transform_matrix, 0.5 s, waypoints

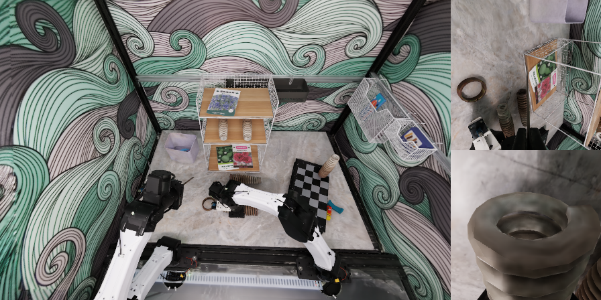R 215 37 31, 14 -20 -97, 99 1 14, 47. L 210 275 246, 70 -9 -71, 70 -9 70, 3. Camera -101 60 897, 61 7 -79, 8 -100 -2
right matrix: 0.019 0.990 0.140 0.215 0.979 0.009 -0.203 0.037 -0.202 0.141 -0.969 0.031; gripper: 0.047
left matrix: 0.131 0.704 0.698 0.210 0.991 -0.091 -0.094 0.275 -0.002 0.704 -0.710 0.246; gripper: 0.003

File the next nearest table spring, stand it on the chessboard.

right matrix: 0.245 0.934 0.259 0.233 0.948 -0.287 0.137 0.014 0.202 0.212 -0.956 0.123; gripper: 0.022
left matrix: 0.137 0.707 0.694 0.210 0.991 -0.093 -0.101 0.275 -0.007 0.701 -0.713 0.246; gripper: 0.000
